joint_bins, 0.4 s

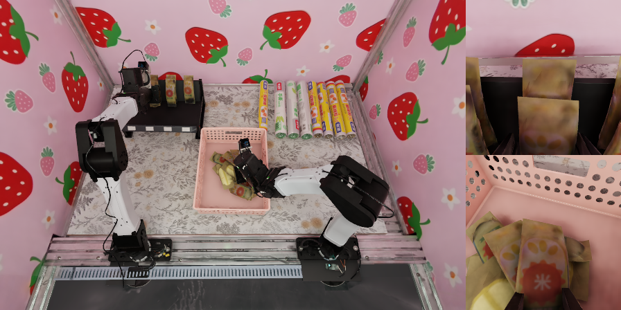R joints 54 95 41 9 23 27, 291 -30 58, 71 28 -65, 31 -95 -8, 32. L joints 3 120 93 -10 3 4, 585 326 139, 79 -1 -61, -3 -100 -2, 51. Camera -167 -3 889, 51 1 -86, -1 -100 -1

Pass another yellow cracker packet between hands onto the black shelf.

132 123 136 114 131 131 82 129 116 120 124 128 128 146
